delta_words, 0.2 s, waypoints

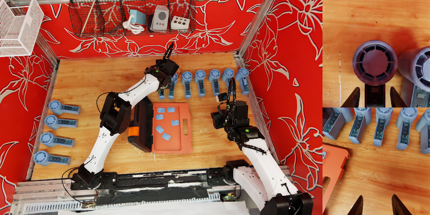R 258 773 377, -17 71 69, 97 -1 25, 40. L -7 830 588, -7 84 54, 99 0 12, 44. Camera 888, 0 88 47, 100 0 0

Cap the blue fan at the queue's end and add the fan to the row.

R left 25 down 10 near 5 tipnear 5 ccw 10 tipright 5 close 1 L left 30 up 50 away 10 tipaway 1 ccw 7 tipright 8 open 1
